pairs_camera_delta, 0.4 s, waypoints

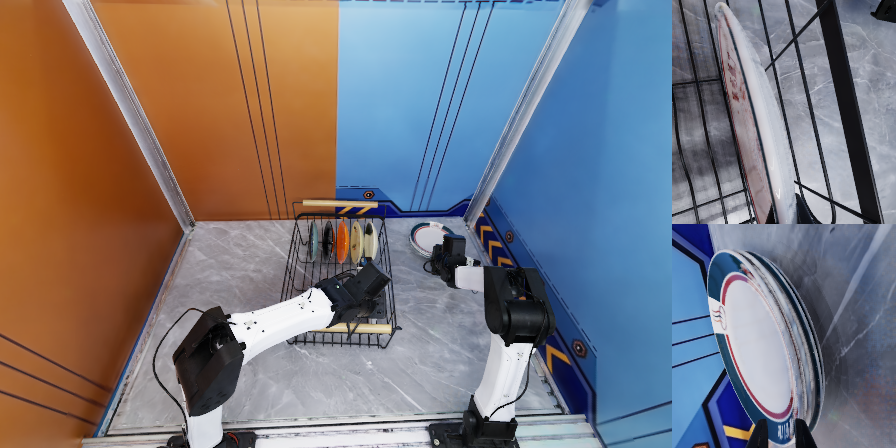R 359 108 1013, 12 -14 98, -12 98 15, 13. L 105 216 774, 41 26 87, 91 -7 -41, 6. Camera 852, 1 -70 -71

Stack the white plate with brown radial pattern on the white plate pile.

R: position x=-32 y=-13 z=-103 rotation rx=-0.1 ry=-7.5 rz=-6.5 grip=+5 | L: position x=-22 y=-91 z=-82 rotation rx=+8.1 ry=+4.3 rz=+4.6 grip=-6
